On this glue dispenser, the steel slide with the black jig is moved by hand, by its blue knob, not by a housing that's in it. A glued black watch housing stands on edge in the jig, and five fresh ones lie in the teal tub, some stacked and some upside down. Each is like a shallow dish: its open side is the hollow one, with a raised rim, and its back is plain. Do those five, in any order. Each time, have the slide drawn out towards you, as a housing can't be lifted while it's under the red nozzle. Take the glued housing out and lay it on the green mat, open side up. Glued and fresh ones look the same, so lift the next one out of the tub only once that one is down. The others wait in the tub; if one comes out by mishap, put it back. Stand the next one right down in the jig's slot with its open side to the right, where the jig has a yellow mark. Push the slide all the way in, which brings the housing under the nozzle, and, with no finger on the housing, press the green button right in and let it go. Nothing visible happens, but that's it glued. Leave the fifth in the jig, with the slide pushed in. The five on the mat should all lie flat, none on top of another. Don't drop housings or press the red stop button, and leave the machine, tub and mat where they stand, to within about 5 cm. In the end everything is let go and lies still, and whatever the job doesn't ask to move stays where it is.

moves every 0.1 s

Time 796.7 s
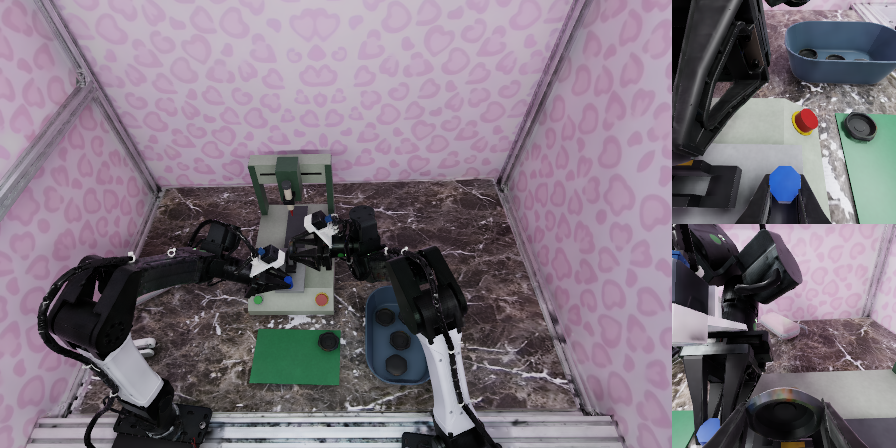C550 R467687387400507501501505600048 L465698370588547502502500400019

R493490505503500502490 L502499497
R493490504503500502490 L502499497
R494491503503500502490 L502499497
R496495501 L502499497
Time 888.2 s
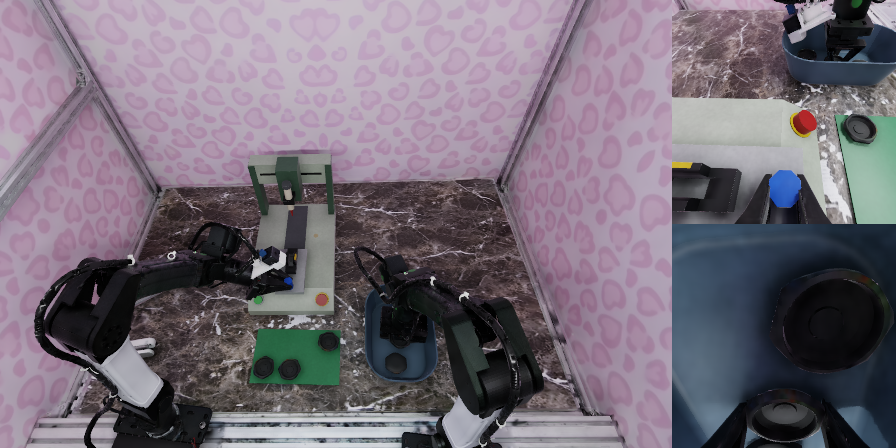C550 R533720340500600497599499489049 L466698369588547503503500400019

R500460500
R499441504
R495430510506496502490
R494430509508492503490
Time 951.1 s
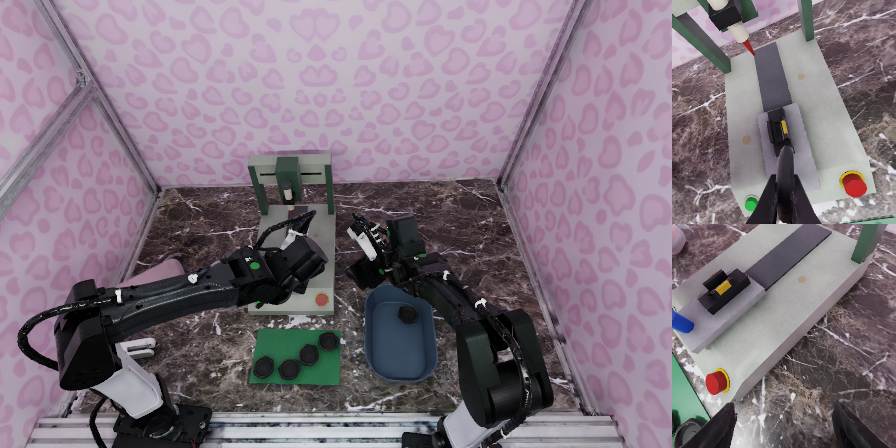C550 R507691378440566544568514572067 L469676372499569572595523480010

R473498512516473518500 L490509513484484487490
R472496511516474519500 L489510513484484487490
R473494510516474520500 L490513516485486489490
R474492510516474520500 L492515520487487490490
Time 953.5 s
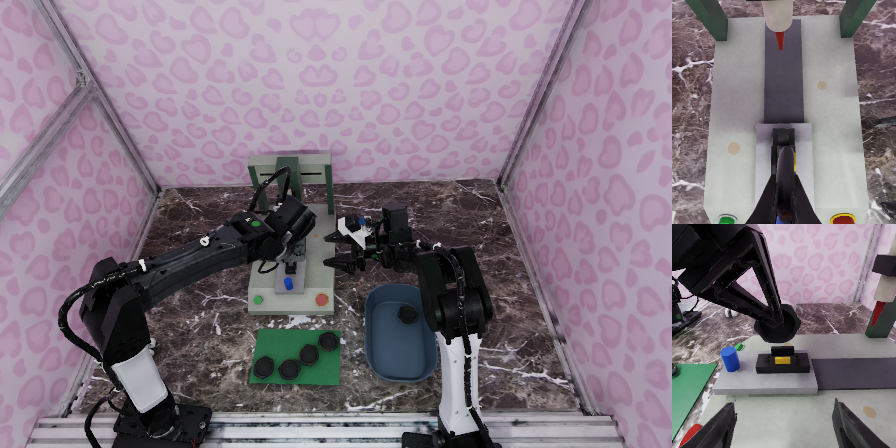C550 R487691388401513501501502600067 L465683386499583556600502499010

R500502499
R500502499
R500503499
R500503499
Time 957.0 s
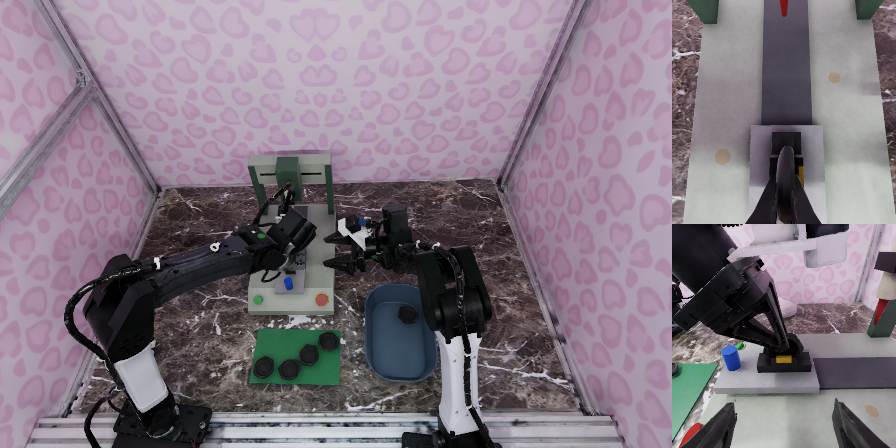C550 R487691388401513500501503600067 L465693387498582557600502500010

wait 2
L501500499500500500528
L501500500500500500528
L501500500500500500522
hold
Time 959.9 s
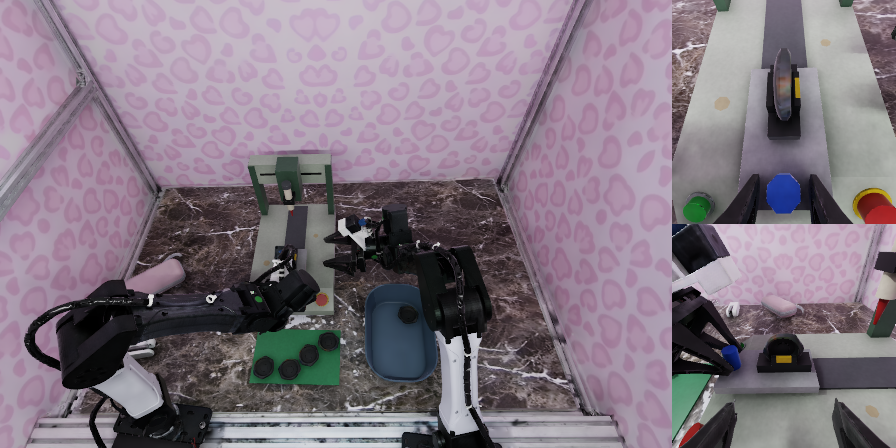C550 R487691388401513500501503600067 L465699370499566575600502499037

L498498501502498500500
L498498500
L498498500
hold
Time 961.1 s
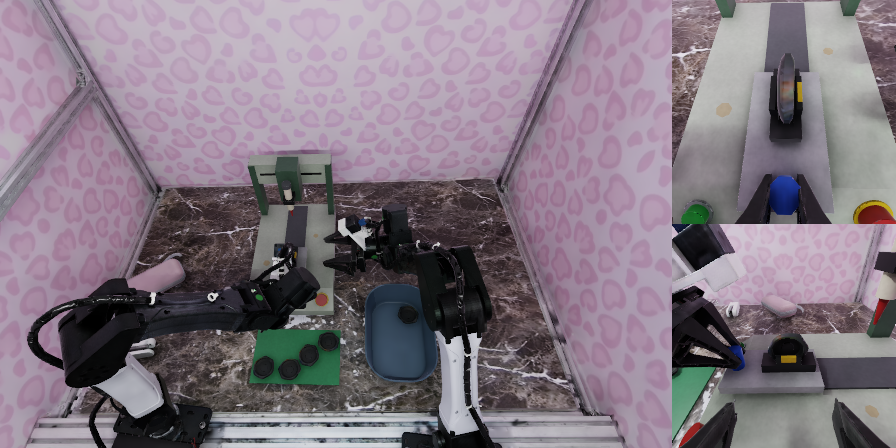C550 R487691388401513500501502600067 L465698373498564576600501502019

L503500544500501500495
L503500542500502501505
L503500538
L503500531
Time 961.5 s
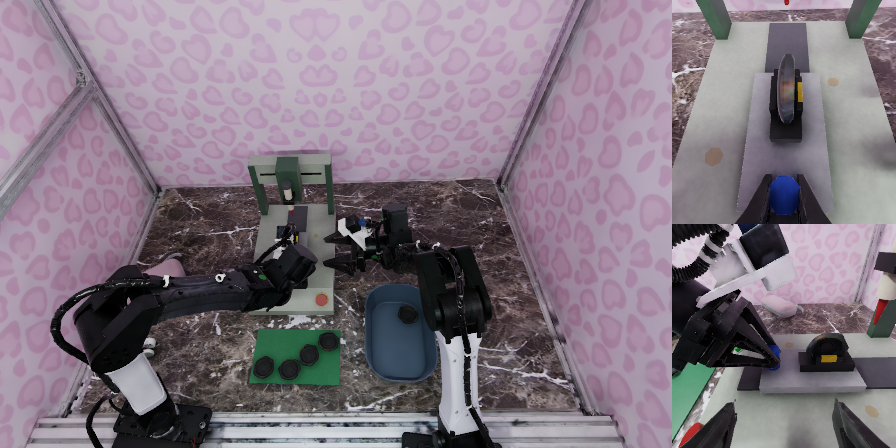C550 R487691388401513500501502600067 L465698385498564577600501502019

L503500526
L503500522
L503500520
L503500517
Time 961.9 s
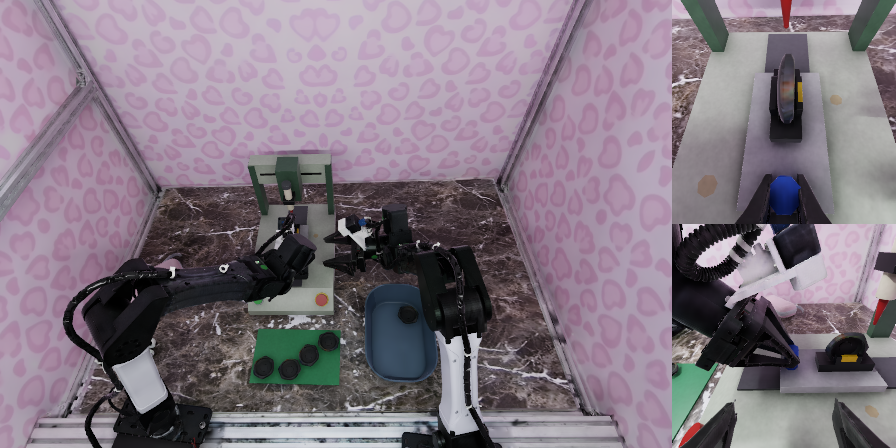C550 R487691388401513500501502600067 L465698391498564577600501502019

L503500515
L503500515
L503500515
L503500515
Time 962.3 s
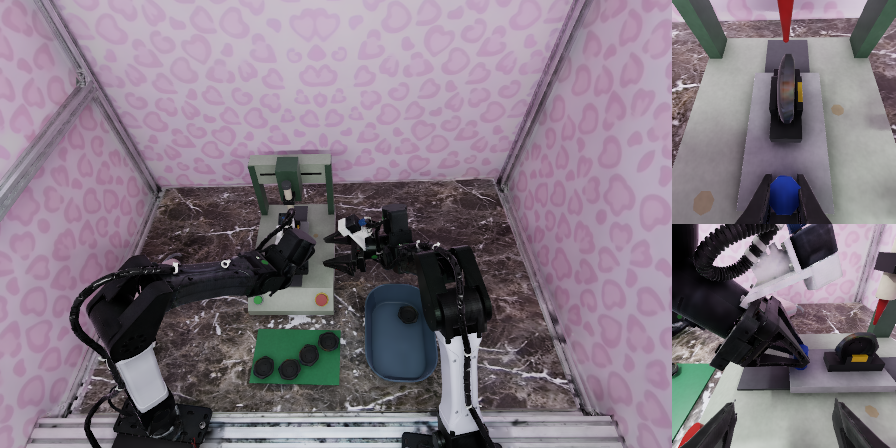C550 R487691388401513500501502600067 L465698394498564577600501502019

L503500512
L503500509
L503500507
L503500506
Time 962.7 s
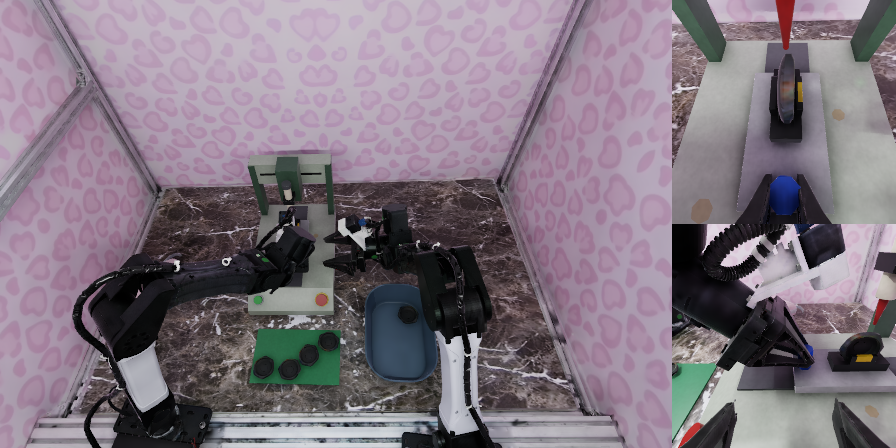C550 R487691388401513500501502600067 L465698395498564577600501502019

L503500506
L503500505
L503500502
L503500501
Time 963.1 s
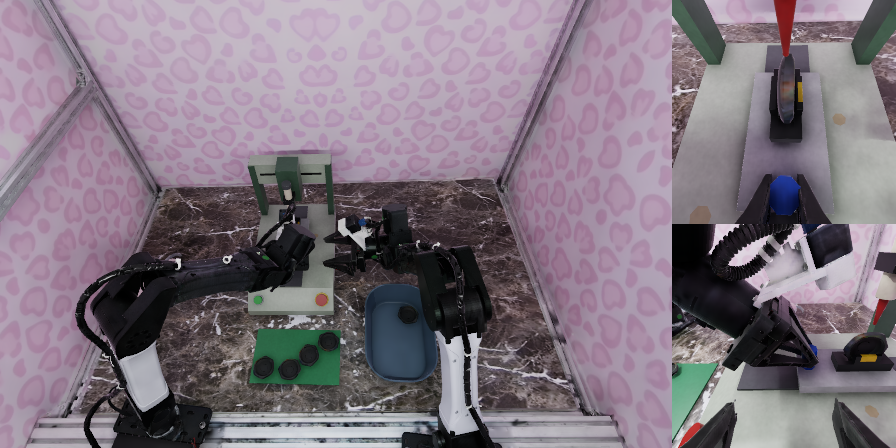C550 R487691388401513500501502600067 L465698396498564577600501502019

L503500501
L502500501499502500521
L500500500499502500521
L500487503503501499514
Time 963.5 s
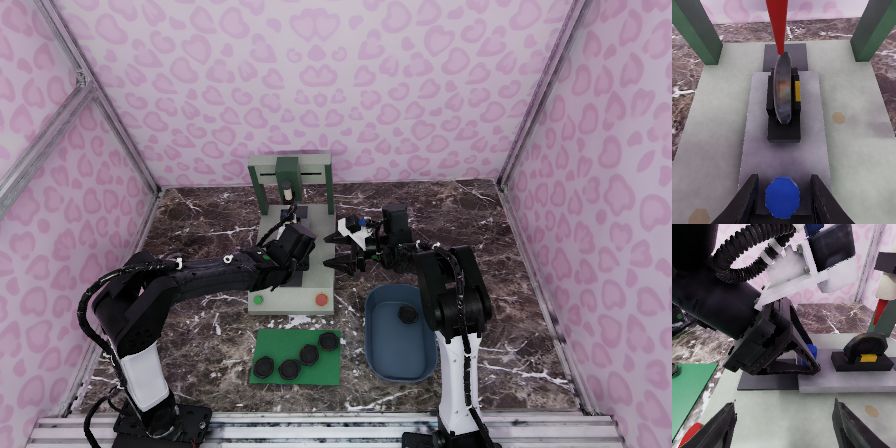C550 R487691388401513500501502600067 L465699397498565576600503500039

L501473505507500499500
L498470491504500498500
L494467476502499497500
L488468464499498497500
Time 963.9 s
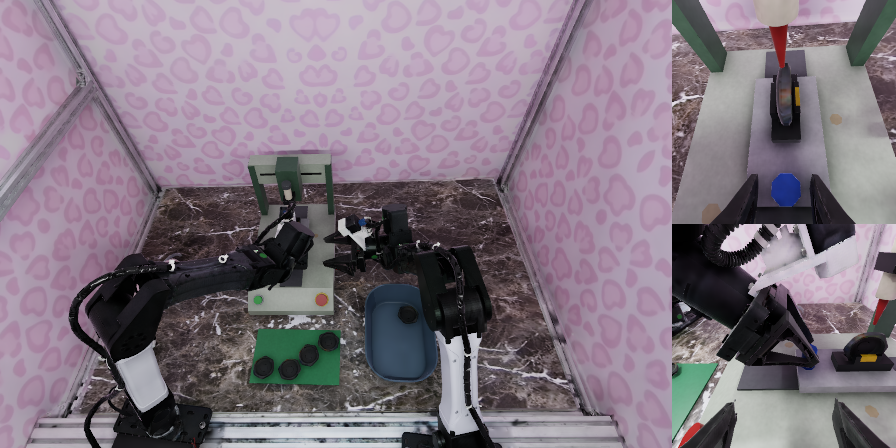C550 R487691388401513500501502600067 L465694395499564577600504498039

L481480456495499497500
L473498453491500499500
L468511452487500500500
L476512462489500499500
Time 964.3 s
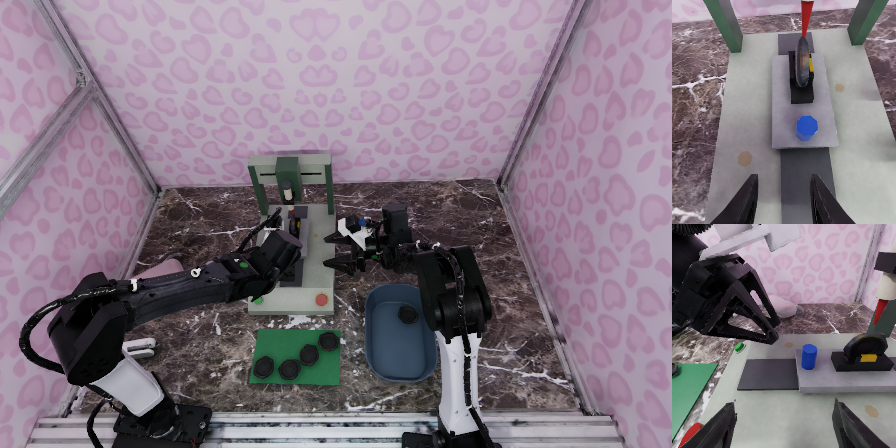C550 R487691388401513500501502600067 L459691383500569572600504496039

L478510464489501497500
L477511462488502496500
L473513457487503497500
L479509465489502497500
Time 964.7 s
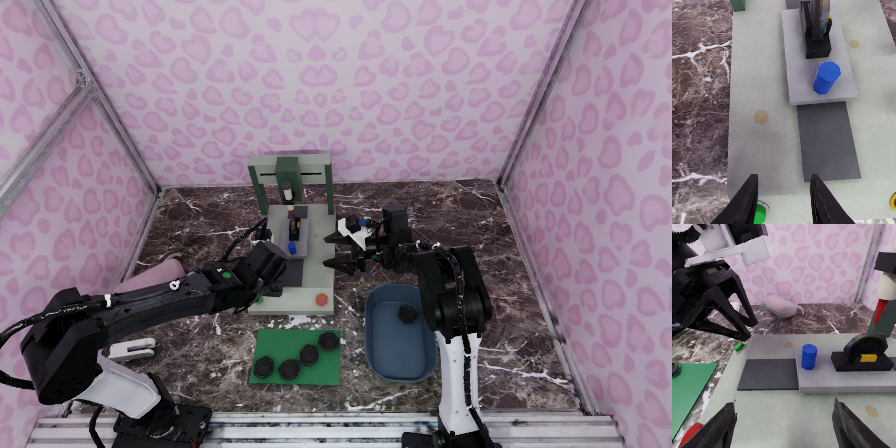C550 R487691388401513500501502600067 L453694373503576565600503492039

L480512469490501497500
L482515473490501497500
L480518472490501498500
L483514475491501498500
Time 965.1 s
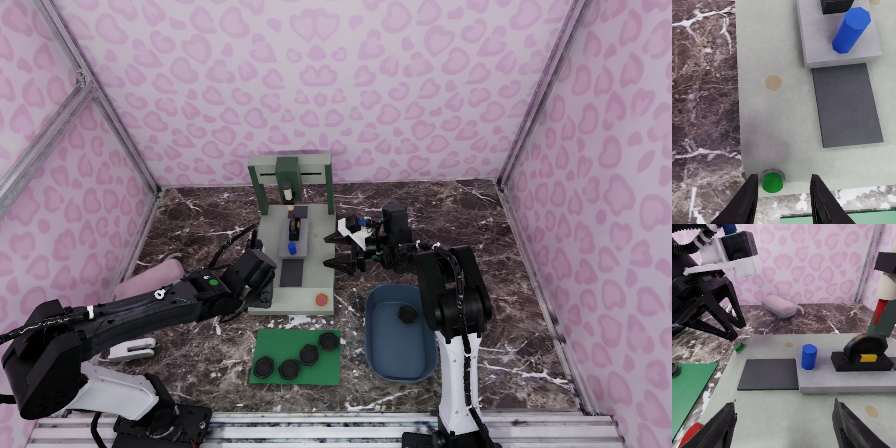C550 R487691388401513500501502600067 L448698366504581558599502490039

L487510480493500497500
L491510486496500497500
L494511491497500498500
L496512494
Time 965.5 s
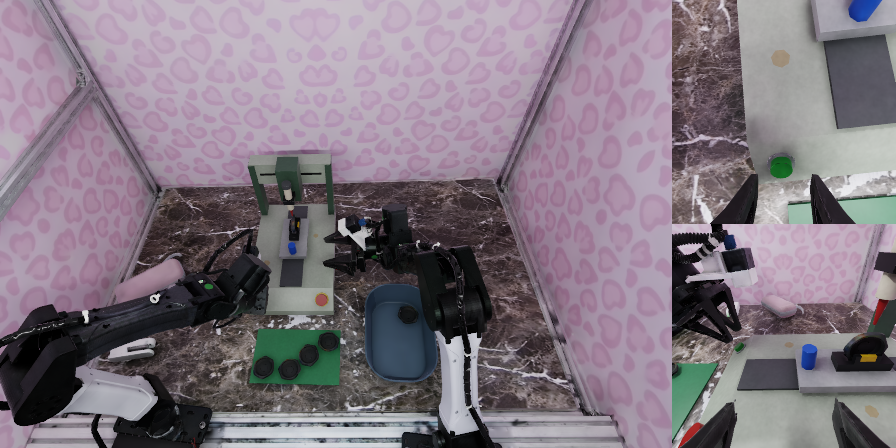C550 R487691388401513500501502600067 L445701363505584554599501489039

L498509497
L499511498
L498513498
L498511498
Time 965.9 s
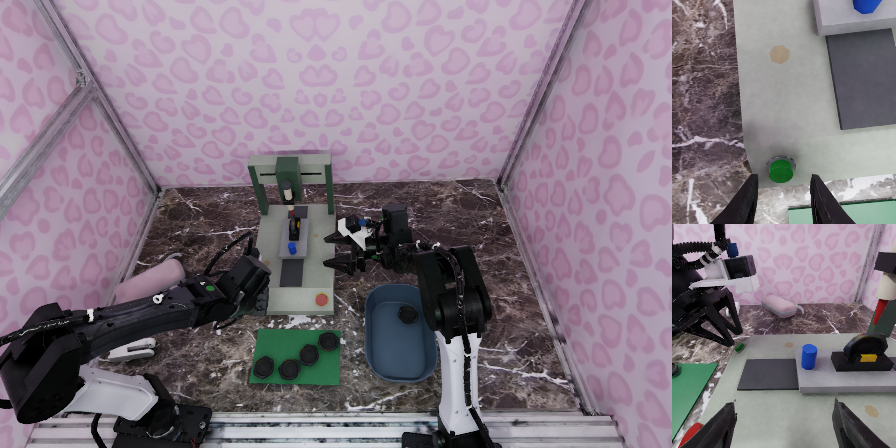C550 R487691388401513500501502600067 L445703364505584554599501489039

L498507498
L499504498
L498504497
L498504496
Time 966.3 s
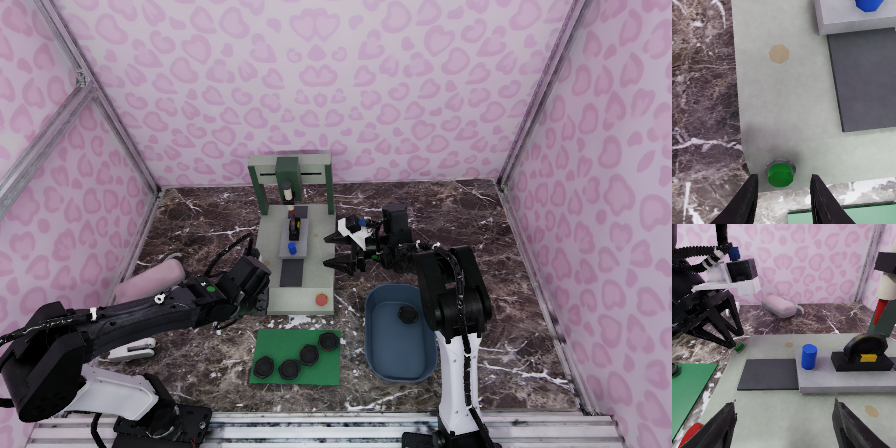C550 R487691388401513500501502600067 L445704364506584554599500489039

L498503496
L499500498
L500498500
L500497500
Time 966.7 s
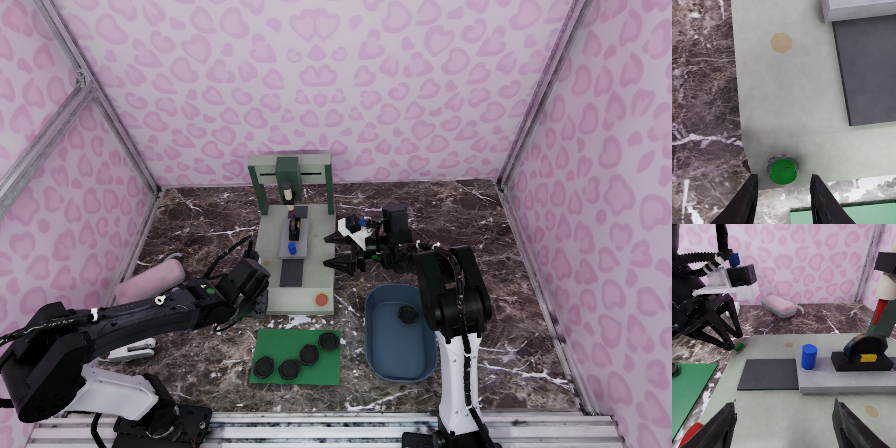C550 R487691388401513500501502600067 L445705363506585553599500489039

L500497500
hold
hold
hold
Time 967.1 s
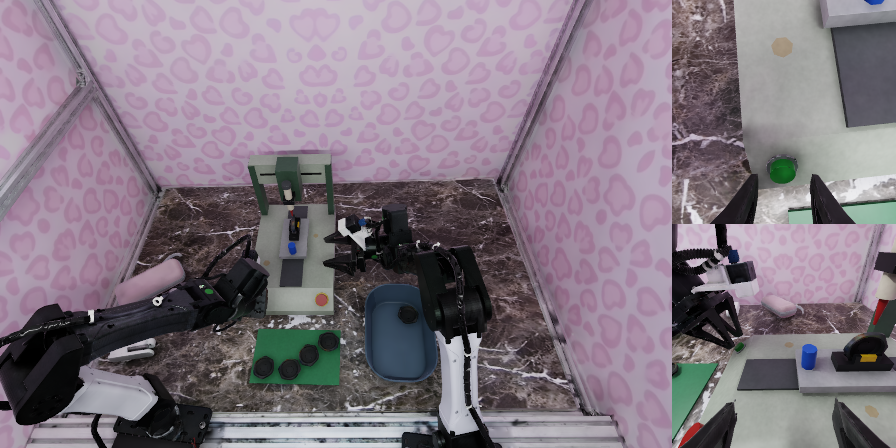C550 R487691388401513500501502600067 L445704363507584554599499490039

hold
L500500500500500500460
L500500500500500500460
L500500500500500500483
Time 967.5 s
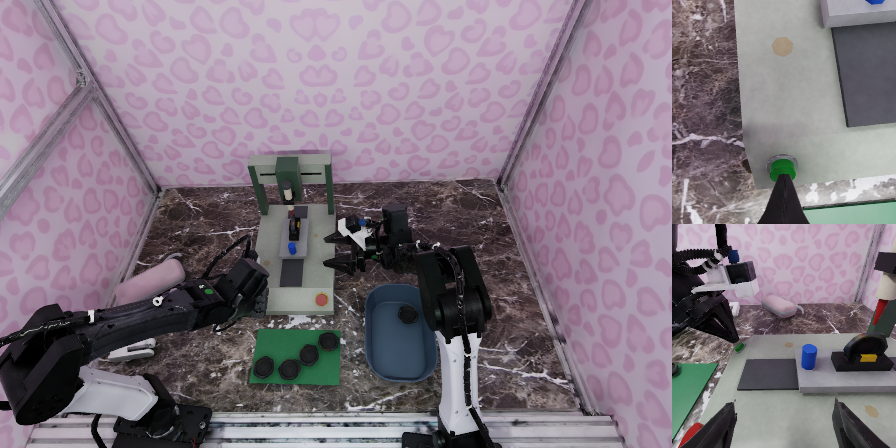C550 R487691388401513500501502600067 L445705363507584554599499490000

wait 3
L500502500499500501500
L500504500
L500506499498500502500
L500508499498500503500
L500511499497500503500
L500512499497500504500
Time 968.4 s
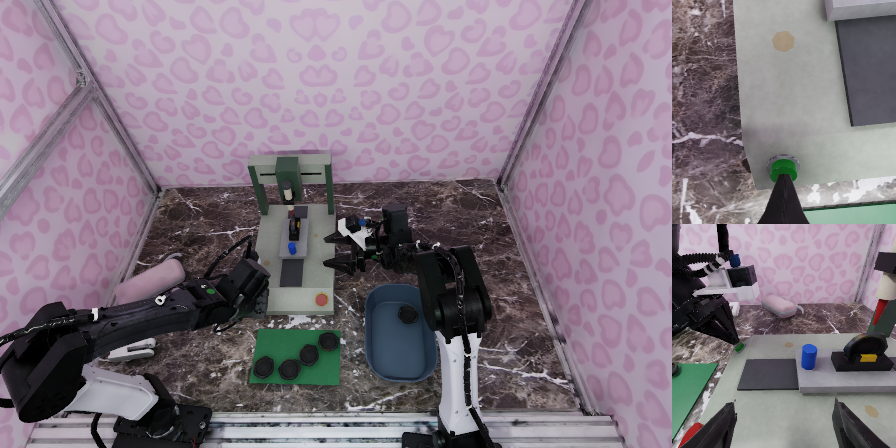C550 R487691388401513500501502600067 L445706363505585552599500490000

L499513499497500504500
L499513498497500504500
L499511499497500503500
L498512498497500504500
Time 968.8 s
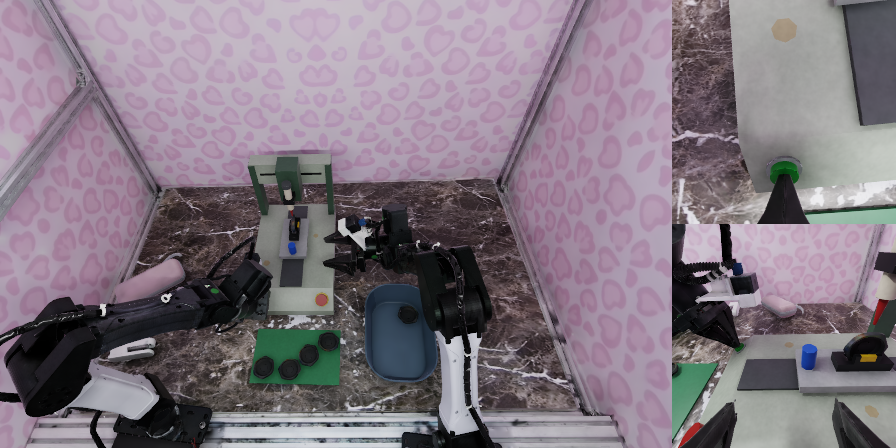C550 R487691388401513500501502600067 L444708363504586551599501490000

L497514498496500505500
L497516497495500505500
L496515496495500505500
L497515496495500505500
L497514496495500505500
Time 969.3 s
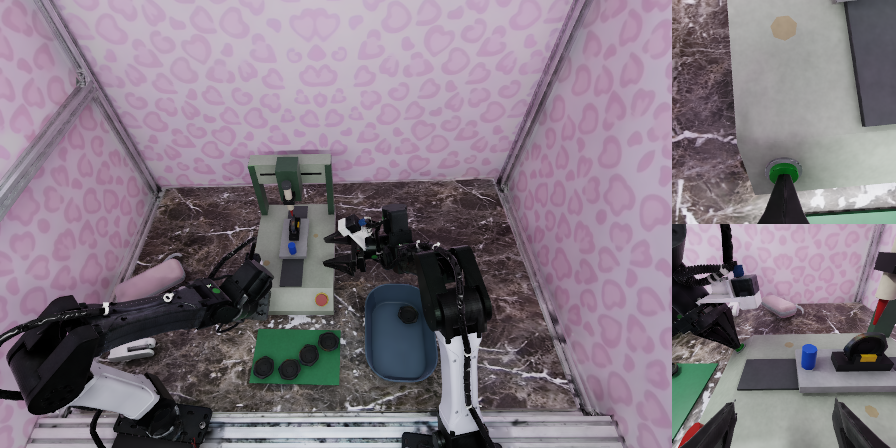C550 R487691388401513500501502600067 L445709363503586551599502490000

L497514496495500505500
L497514496496500504500
L497515496496501504500
L497515496496501504500
L497514496496501504500
L497515496496501504500
L498502495498501502540
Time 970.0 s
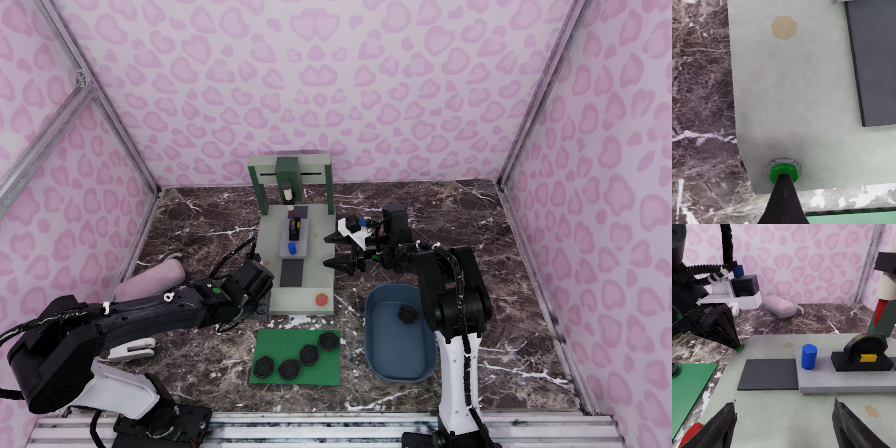C550 R487691388401513501501502600067 L445709363504586551599502490007

L499490495499500501540
L498476497502501499525
L499463499505503497500
L504460509507510494500
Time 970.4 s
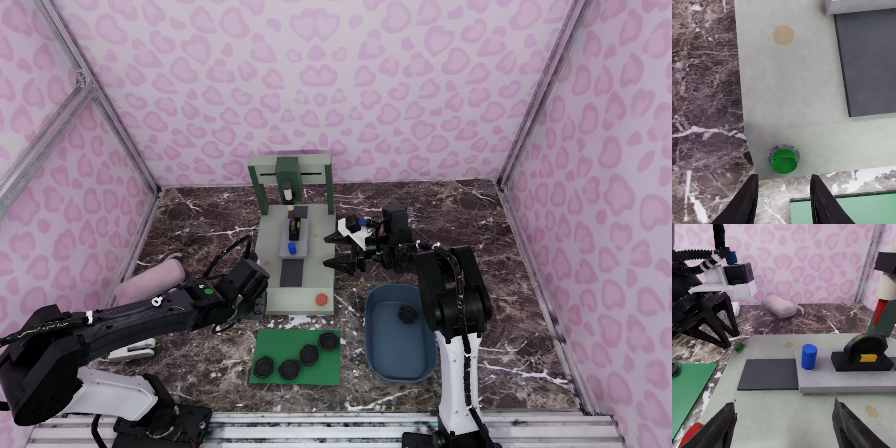C550 R487691388401513501501502600067 L445703362507585553599499489039

L507465516508518493500
L508477520507524495500
L512482521508528495500
L516485520508531494500
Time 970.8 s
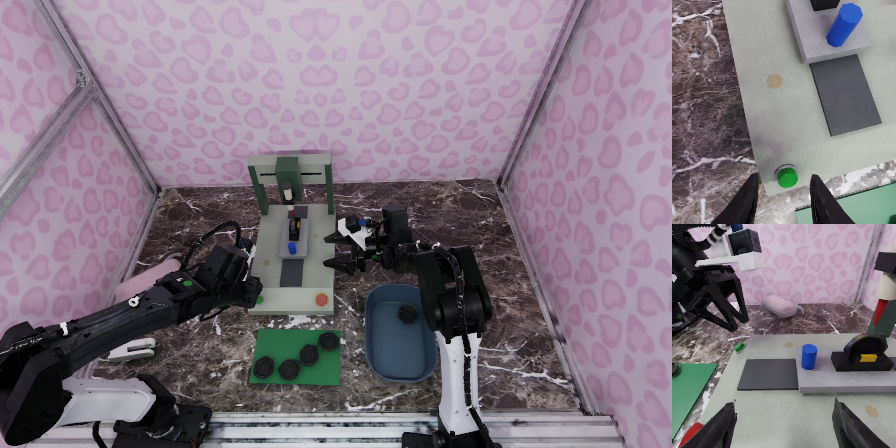C550 R487691388401513501501502600067 L444696368521581555596493473039

L517485520509533493500
L518486520510534492500
L520487520510534492500
L522489519510535492500
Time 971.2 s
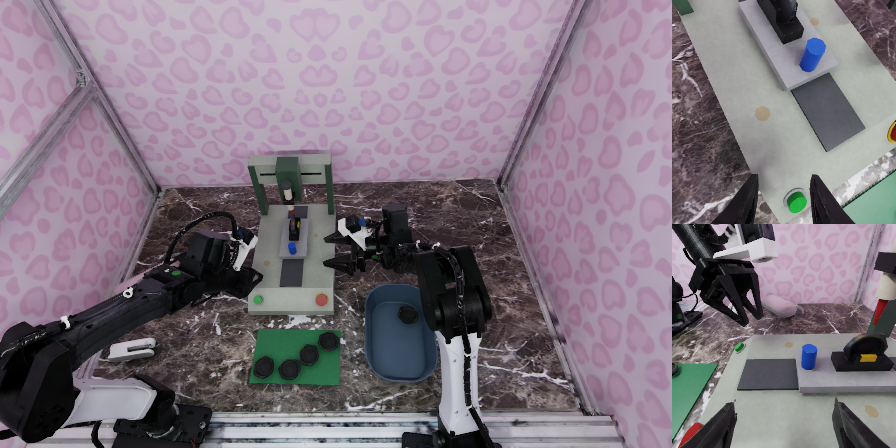C550 R487691388401513501501502600067 L444694374540576552586489450039

L523487520511535492500
L525481523512535490500
L526478525514535489500
L525480524514535489500
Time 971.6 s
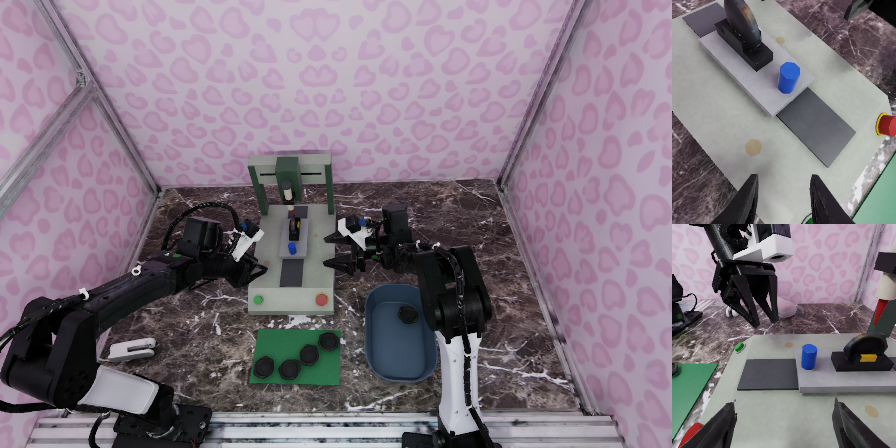C550 R487691388401513501501502600067 L448693381559569542568487428039

L524483521513534489500
L524486519513534489500
L523487517512534489500
L522489515511534489500
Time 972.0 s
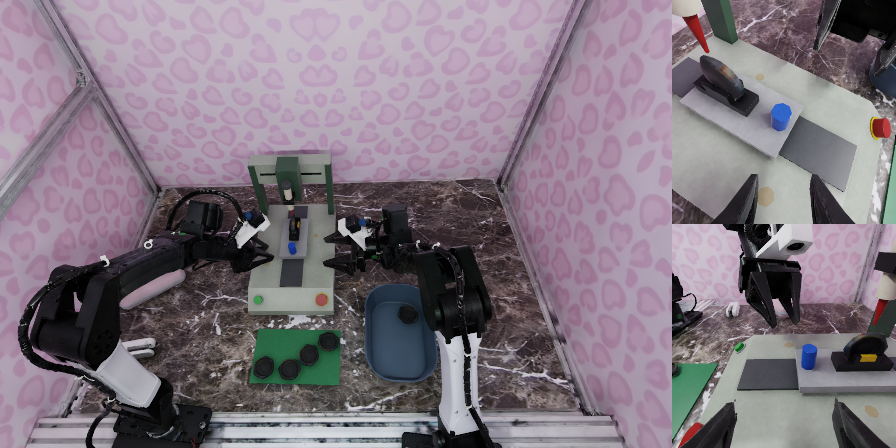C550 R487691388401513501501502600067 L452691389574560530544490411039

L520491513510533489500
L519493511509533489500
L519496509508532489500
L520503503506527491500
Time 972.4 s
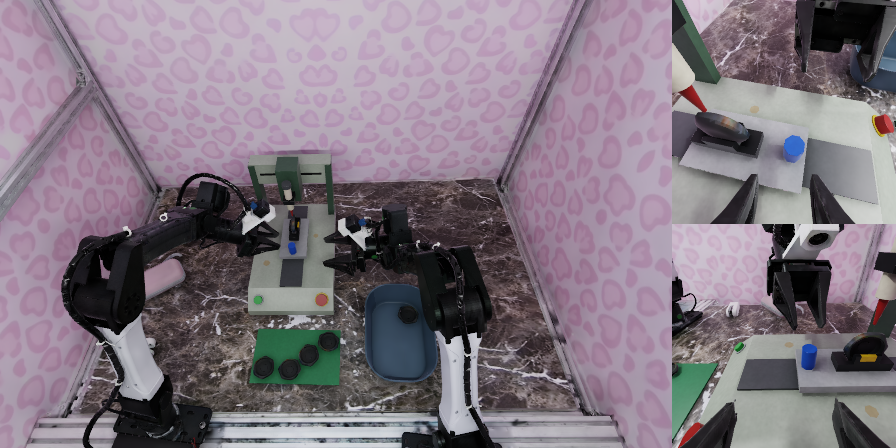C550 R487691388401513501501502600067 L457691397584552513517498402039

L521508496503521492500
L516508490500515493500
L515508492499510494500
L516506493499507495500
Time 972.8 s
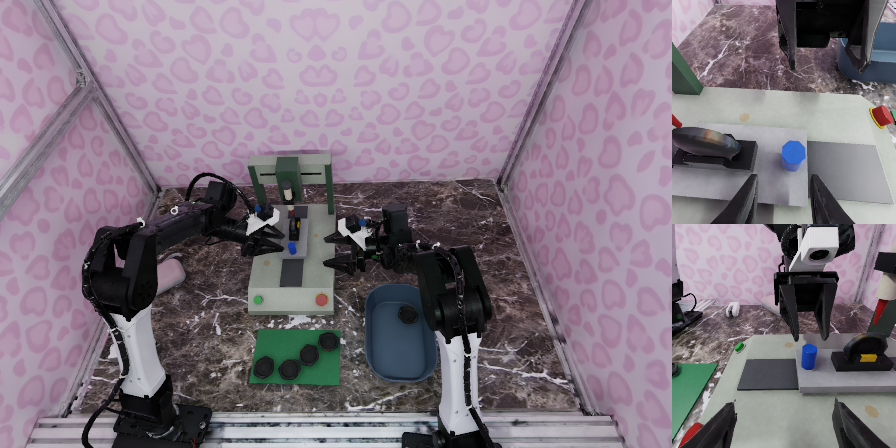C550 R487691388401513501501502600067 L460694397586550505506499400039

L517507494500506495500
L514506496499505496500
L512509496498504496500
L511511495497503496500
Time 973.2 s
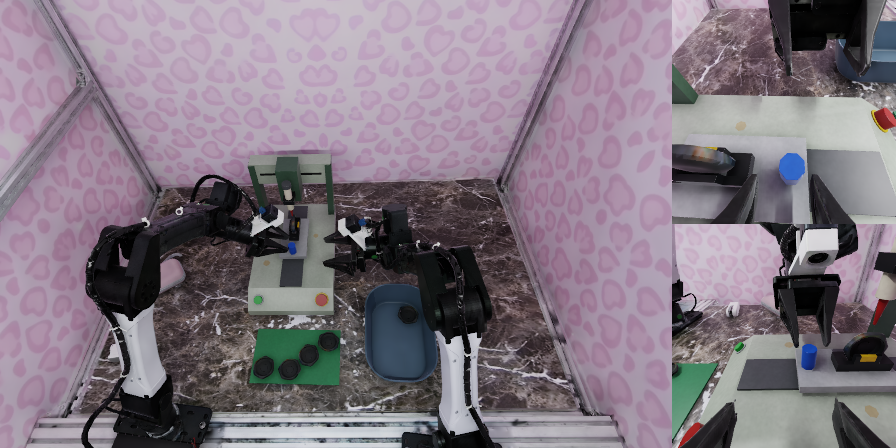C550 R487691388401513501501502600067 L462695397587549505504502400039

L512511495497503496500
L512512494496503497500
L512513494496503497500
L510512494496502497500
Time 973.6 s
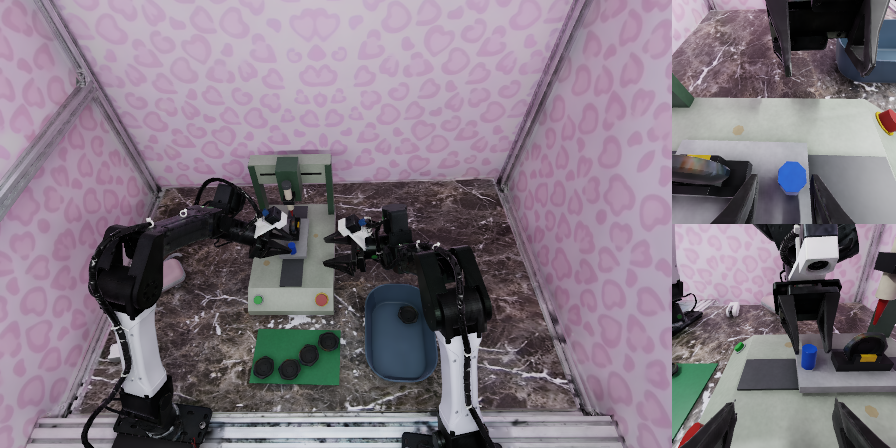C550 R487691388401513501501502600067 L464696397587549504504502400039

L508510494496502497500
L506508495496502497500
L506506496496502497500
L505507495496503498500
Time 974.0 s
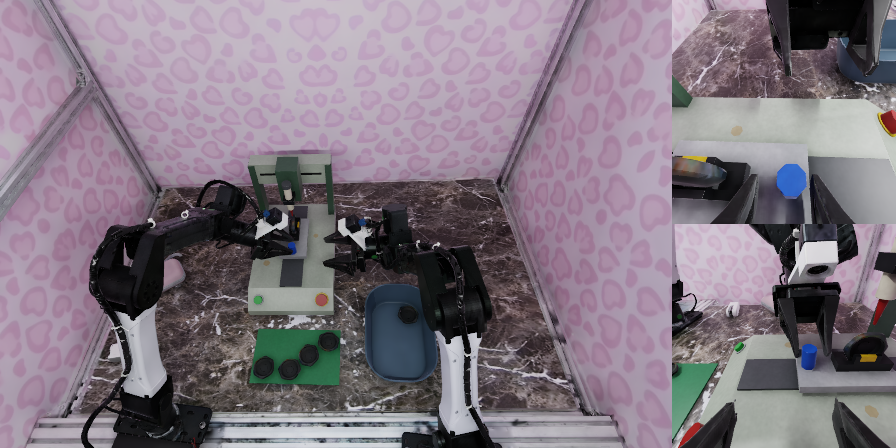C550 R487691388401513501501502600067 L465697397587548505504502400039

L505507495496503498500
L505505495496503498500
L504501496498502498500
L503496498
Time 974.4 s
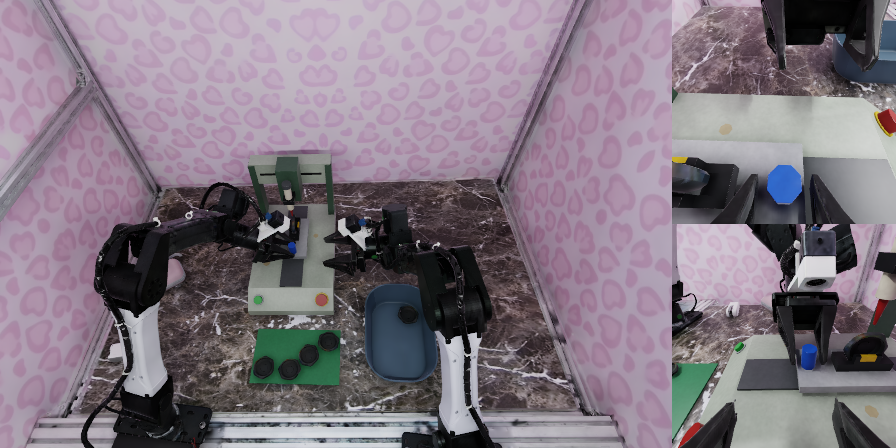C550 R487691388401513501501502600067 L466699395588547501502498400039

L501496500
L500497501
L500497501
L500498501
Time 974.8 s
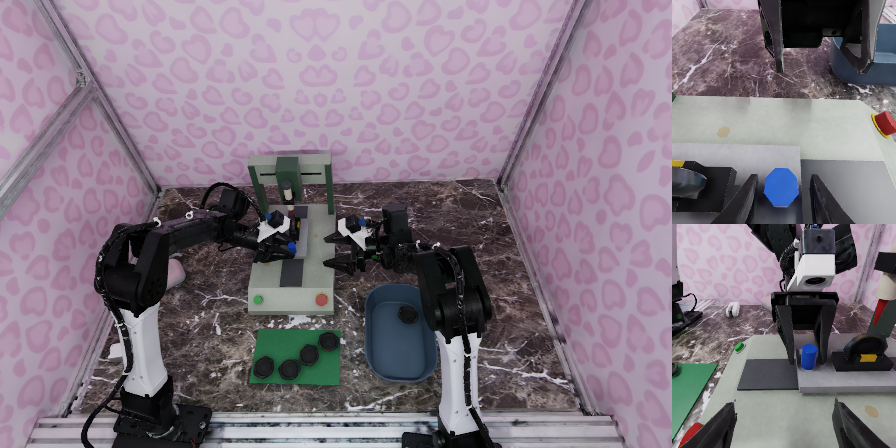C550 R487691388401513501501502600067 L466699395588547501502498400039

L500498501
L500498501
L500498501
L500498501
L500498501
L500498501
L500498501
L500498501
L500498501
L500498501
L500498501
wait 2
L500499501500500500474
L500499501500500500474
L500499500500500500486
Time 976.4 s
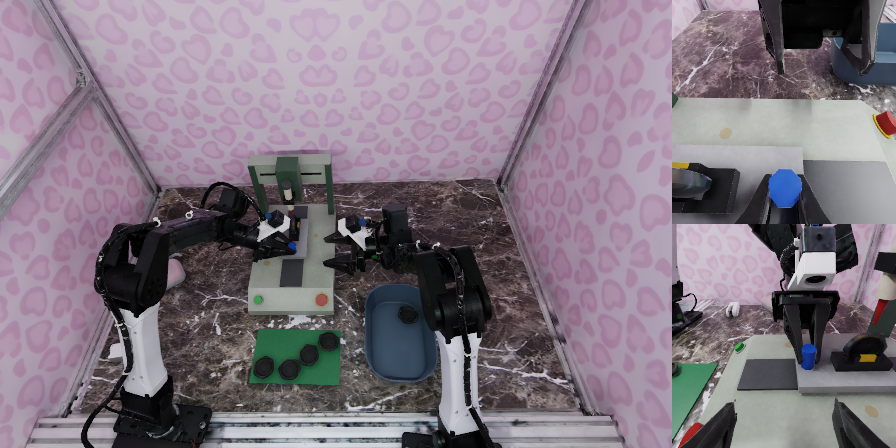C550 R487691388401513501501502600067 L466699395588547501502499400019

L500500500499500500495
L499500500499500500495
L500500500499500500495
L500499500499499500505
hold
L499500485
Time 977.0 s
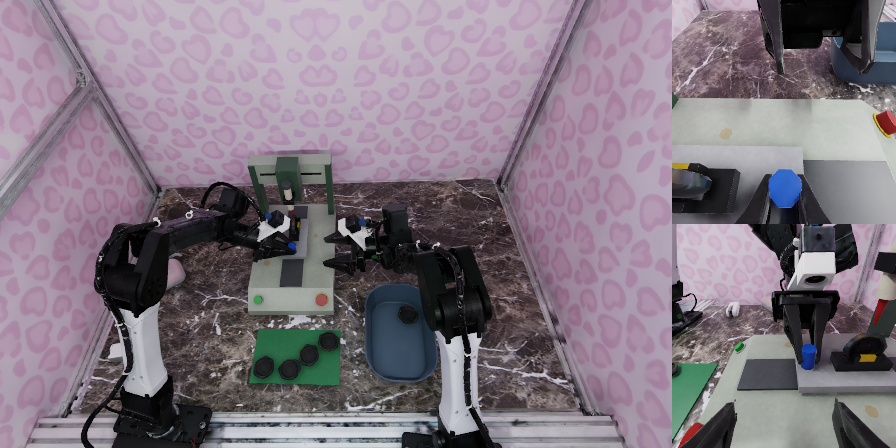C550 R487691388401513501501502600067 L466699395588547501501500400019

L499500470
L499501468
L500501464
L500501463
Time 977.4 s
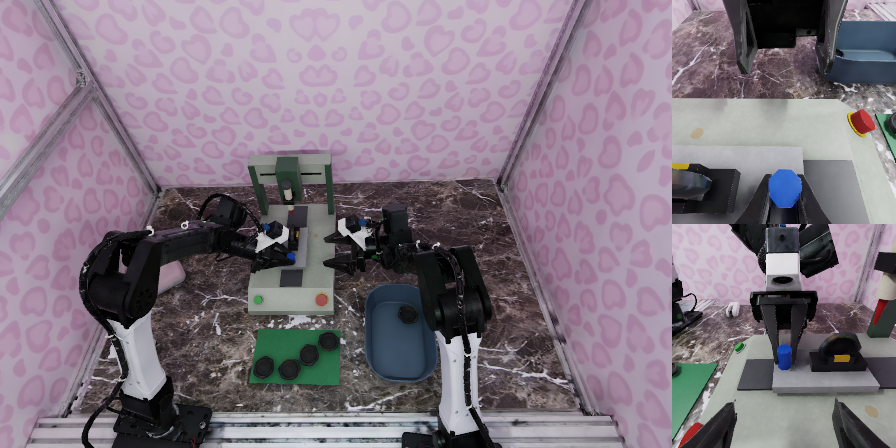C550 R487691388401513501501502600067 L466699386588547501501500400019

L500501468
L500501465
L500501464
L500501468
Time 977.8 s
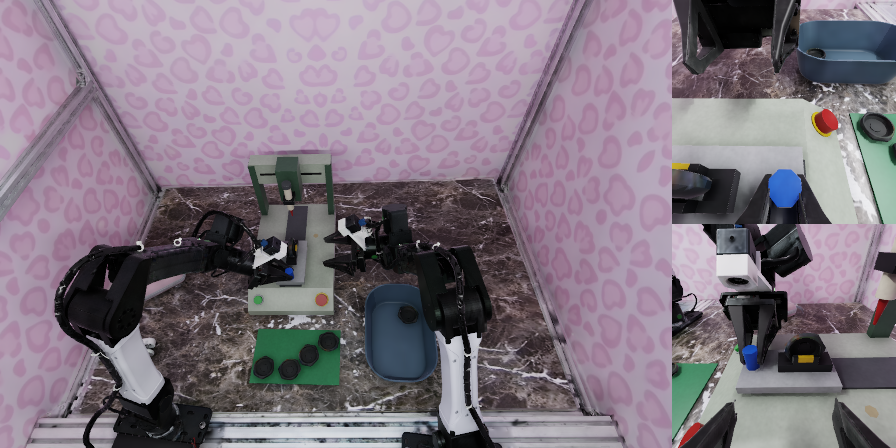C550 R487691388401513501501502600067 L466699375588547501501500400019

L500501475
L500501482
R490501499500500501500 L500501486
R481502500500500503500 L500501490
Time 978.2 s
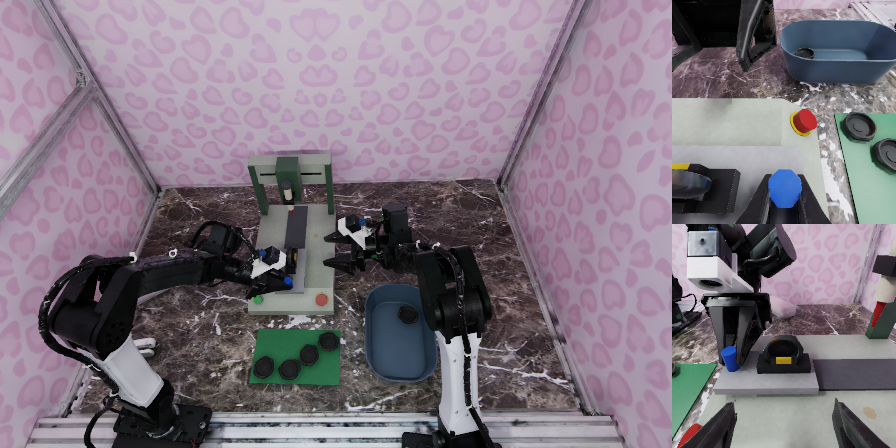C550 R486690388401512501501501600067 L466699369588547501501500400019

R474505500499500504500 L500501495
R468511497497500504500 L500501496
R469512498497501504500 L500501497
R470509499498502504500 L500501497
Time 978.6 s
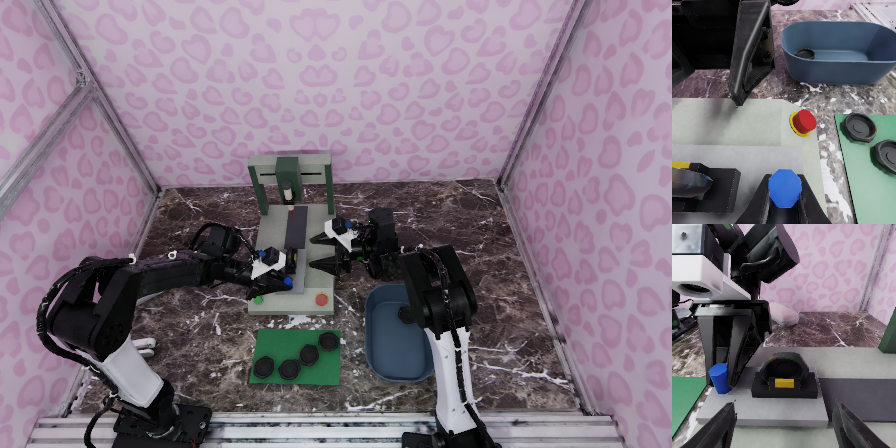C550 R477692388400508499499501600067 L466699369588547502502500400019

R474506501498503503500 L500501497
R477505502499503503500 L500501497
R485503502499503502500 L500501497
R487503504 L500501497
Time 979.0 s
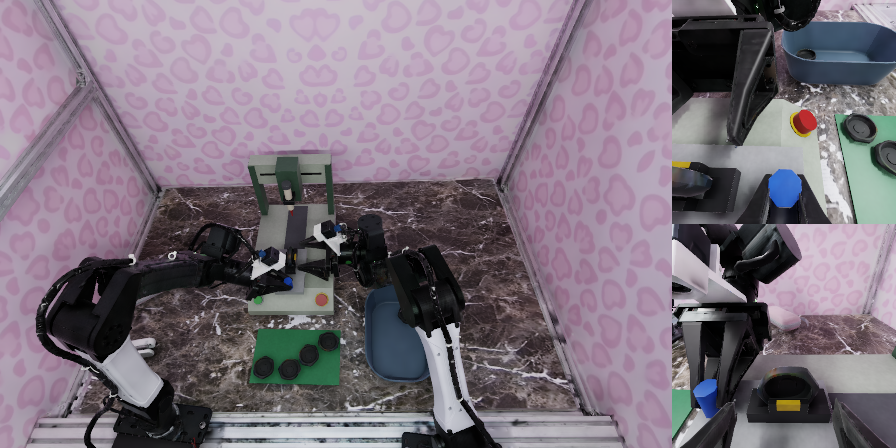C550 R471694387400505499500502600067 L466699369588547503503500400019

R488501504 L500501497
R486502504 L500501497
R488503502 L500501497
R489504502 L500501497
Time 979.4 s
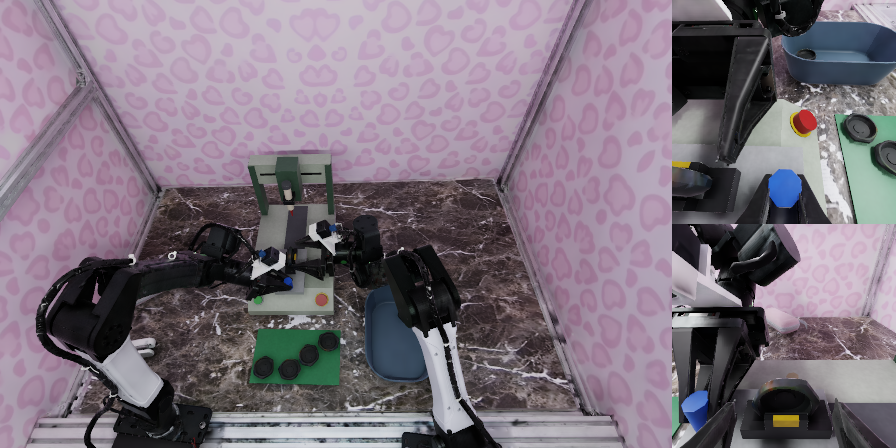C550 R468694387400505500500502600067 L466699369588547503503500400019

R490504503 L500501497
R489504503 L500501497
R488504502 L500501497
R490504501 L500501497
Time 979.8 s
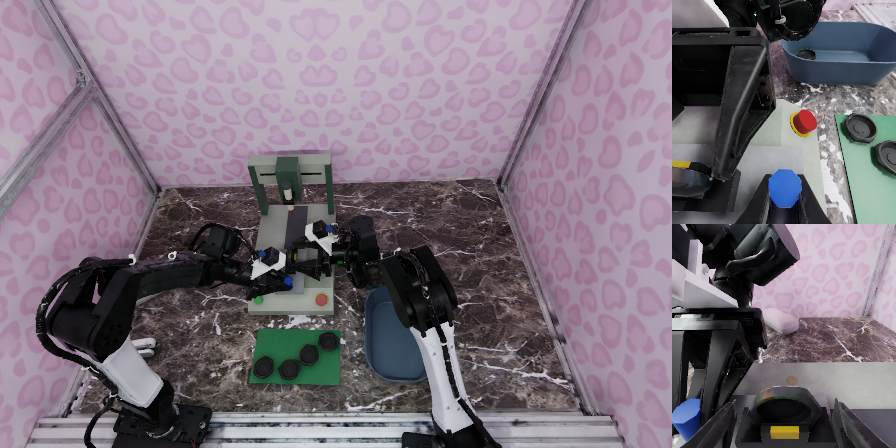C550 R466694387400505500500502600067 L466699369588547503503500400019

R493504502 L500501497
R495503502 L500501497
R496503503 L500501497
R496502502 L500501497
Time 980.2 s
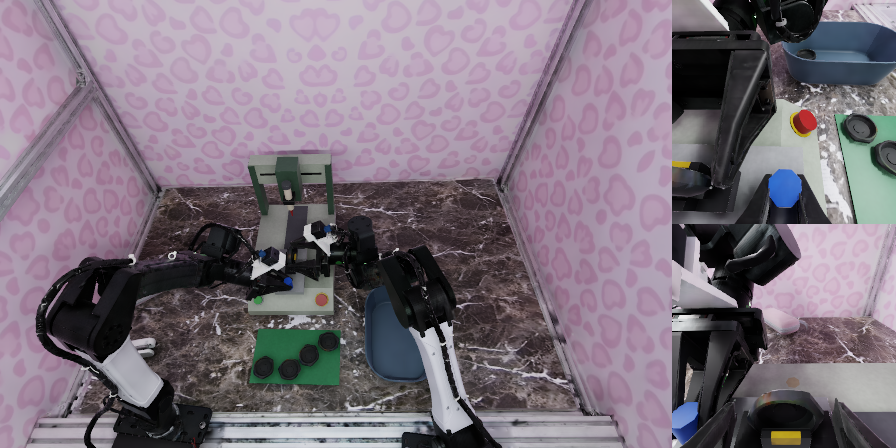C550 R465695387400505500500502600067 L466699369588547503503500400019

R496502502 L500501498
R497502501 L500501498
R498502501 L500501498
L500500498
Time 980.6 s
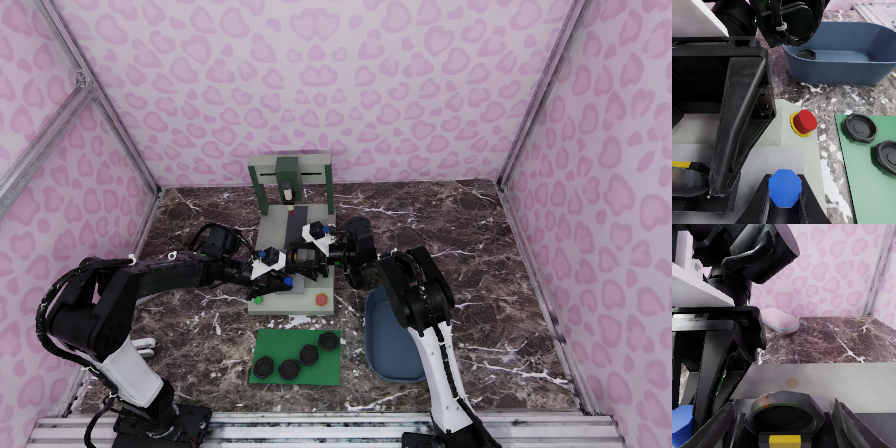C550 R464695388400505501501502600067 L466699369588547503503500400019

L500500498
hold
L500500498
R500500499500499500471
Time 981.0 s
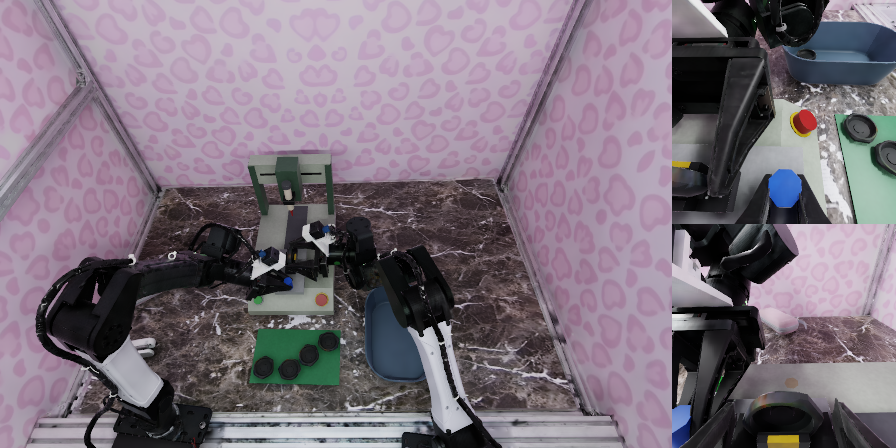C550 R464695388400505501501502600060 L466699369588547503503500400019

R500499499500499500471
R500500500500500500484
R500500500500500500488 L500500498
R500501500500500499488
R500500500500500500488 L500500498
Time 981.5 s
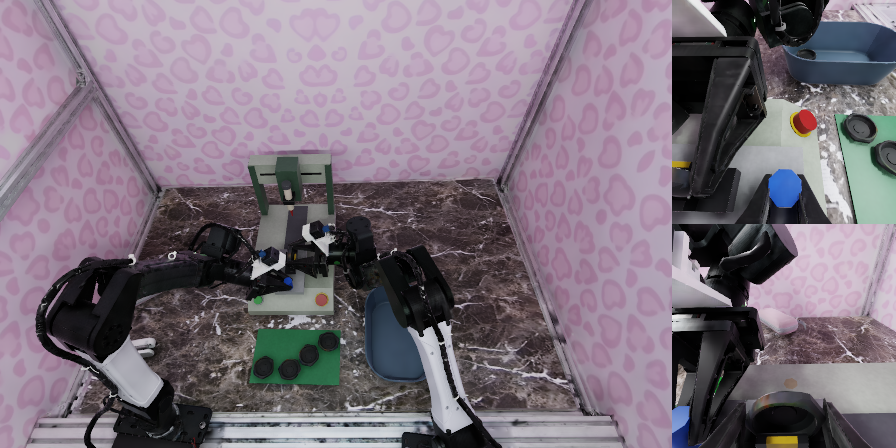C550 R464695388400505501501502600051 L466699369588547503503500400019

R500492500 L500500498
R499483501
R499473501 L500500498
R499464501 L500500498
